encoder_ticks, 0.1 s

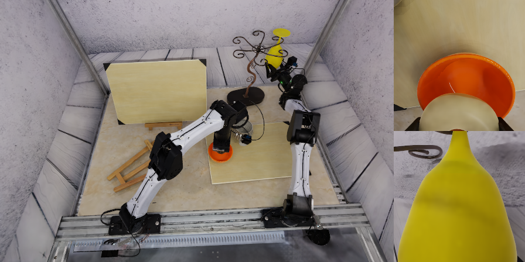R joints -12 161 128 55 -38 15, 703 -358 218, 85 42 31, 45 -89 -2, 74. L joints -52 135 130 -83 -1 48, 290 -62 112, 5 -4 -100, -98 18 -5, 59. Camera -149 44 891, 56 0 -83, -4 -100 -2
1909,3876,3505,2672,1618,2224,74,1462,3584,3531,1105,2040,2599,59

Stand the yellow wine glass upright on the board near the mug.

1910,3879,3502,2680,1621,2224,69,1462,3582,3532,1107,2040,2600,55
